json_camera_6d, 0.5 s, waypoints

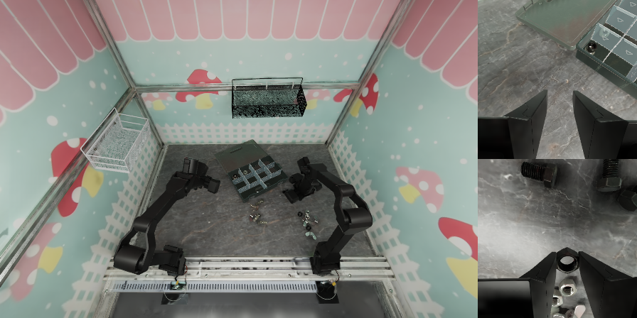R 318 199 922, 0 63 77, 90 -34 28, 17. L -157 99 878, 28 0 96, 91 31 -27, 23. Camera 895, 0 -64 -77
{"right": {"position": [0.318, 0.199, 0.922], "rotation": [-0.437, -0.695, 0.571, 0.899, -0.340, 0.276], "gripper": 0.017}, "left": {"position": [-0.157, 0.099, 0.878], "rotation": [0.296, -0.951, -0.087, 0.912, 0.308, -0.271], "gripper": 0.023}}

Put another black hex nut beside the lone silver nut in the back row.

{"right": {"position": [0.307, 0.187, 0.916], "rotation": [-0.440, -0.705, 0.556, 0.898, -0.342, 0.276], "gripper": 0.000}, "left": {"position": [-0.157, 0.098, 0.878], "rotation": [0.295, -0.951, -0.089, 0.912, 0.308, -0.271], "gripper": 0.024}}
